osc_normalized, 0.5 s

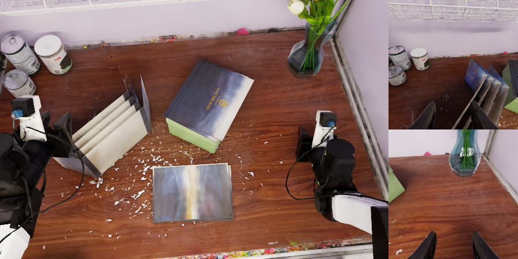R 387 -301 81, 92 1 -40, 1 -100 -2, 46. L 345 316 240, 94 -9 -32, -7 -100 5, 46. Camera 9 -6 874, 43 2 -90, 1 -100 -2

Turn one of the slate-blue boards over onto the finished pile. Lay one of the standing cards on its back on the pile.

[0.048, 0.231, 0.048, 0.513, 0.181, 0.083, 0.20, 0.012, -0.180, -0.056, 0.204, 0.404, -0.310, 0.61]
